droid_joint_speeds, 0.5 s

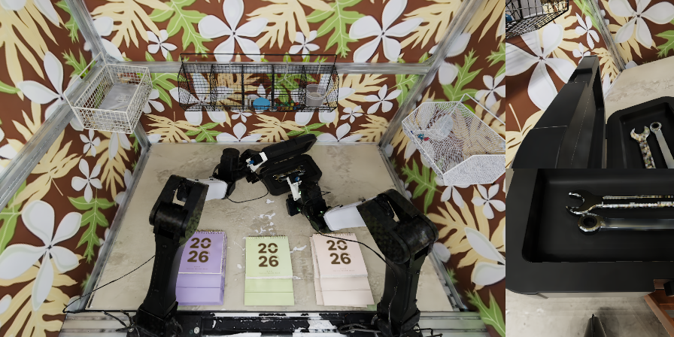R joints 27 117 51 28 4 3, 434 -91 13, 72 30 -63, 38 -93 -1, 0. L joints -20 133 82 33 26 38, 547 20 99, 63 -72 -29, -75 -46 -48, 75. Camera -45 62 795, 63 0 -78, 0 -100 0

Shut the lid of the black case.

[0.00, 0.00, 0.00, -0.01, 0.00, 0.00, 1.00, -0.10, 0.01, -0.26, 0.27, -0.09, 1.04, 0.32]
